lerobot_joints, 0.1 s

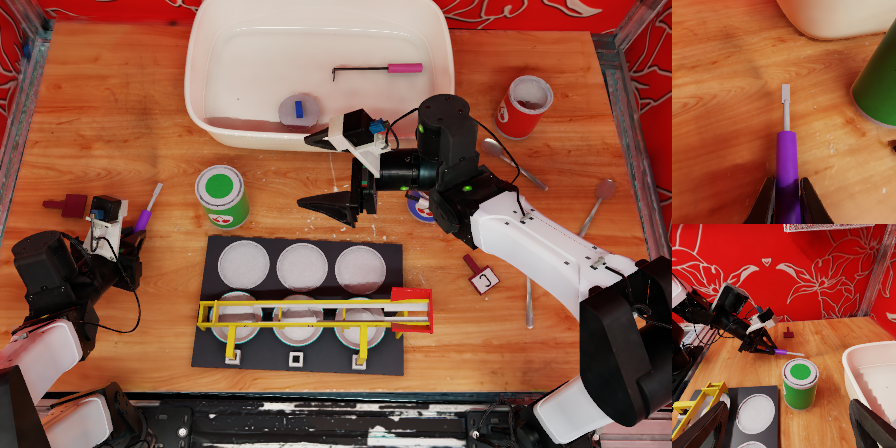R joints 29 99 61 19 -57 -14, 322 35 221, 5 98 -17, 100 -6 -3, 87. L joints 20 73 12 21 27 23, 295 321 35, 79 -22 -57, -27 -96 -1, 15. Camera -12 18 860, 38 -3 -93, 1 -100 3
{"right_j1.pos": 29.3, "right_j2.pos": 98.7, "right_j3.pos": 61.2, "right_j4.pos": 18.9, "right_j5.pos": -57.2, "right_j6.pos": -13.9, "right_grip.pos": 99, "left_j1.pos": 19.6, "left_j2.pos": 72.9, "left_j3.pos": 11.5, "left_j4.pos": 21.0, "left_j5.pos": 27.2, "left_j6.pos": 22.6, "left_grip.pos": 17}

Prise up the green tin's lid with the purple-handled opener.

{"right_j1.pos": 33.2, "right_j2.pos": 107.5, "right_j3.pos": 71.1, "right_j4.pos": 14.6, "right_j5.pos": -56.5, "right_j6.pos": -16.7, "right_grip.pos": 100, "left_j1.pos": 19.6, "left_j2.pos": 72.9, "left_j3.pos": 11.5, "left_j4.pos": 21.0, "left_j5.pos": 27.2, "left_j6.pos": 22.6, "left_grip.pos": 0}
